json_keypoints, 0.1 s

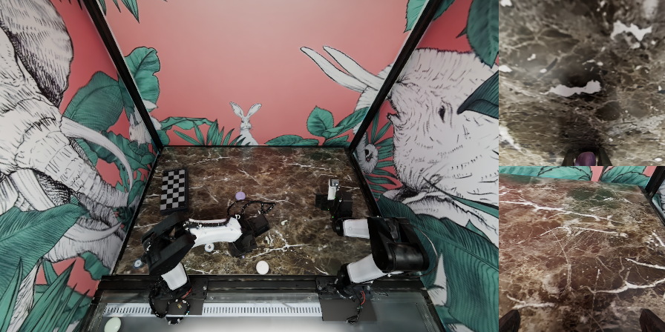R 375 -324 65, 88 -10 -47, -6 -99 10, 93. L 132 75 15, 0 0 -100, 34 -94 0, 17. Camera -126 53 887, 63 -1 -77, 0 -100 0
{"right": {"points": [270.3, -311.5, 122.0, 378.9, -267.4, 59.9, 371.9, -379.6, 70.8]}, "left": {"points": [132.5, 74.8, 135.1, 138.8, 57.0, 15.1, 126.0, 92.1, 15.0]}}

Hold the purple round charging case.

{"right": {"points": [270.3, -311.5, 122.0, 378.9, -267.4, 59.9, 372.0, -379.6, 70.9]}, "left": {"points": [132.3, 74.8, 135.3, 137.5, 60.0, 15.3, 126.9, 89.0, 15.2]}}
